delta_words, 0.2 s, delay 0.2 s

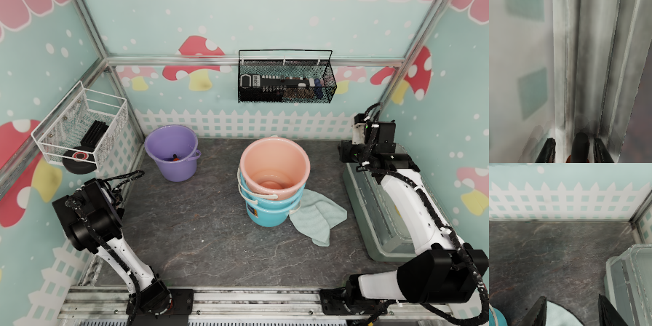R 361 556 544, 0 58 81, 100 -1 0, 42. L -527 865 406, -38 92 8, 92 38 3, 27. Camera 848, 2 77 64, 100 -2 0

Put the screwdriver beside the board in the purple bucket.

R right 0 close 1 L right 0 tipaway 0 close 27
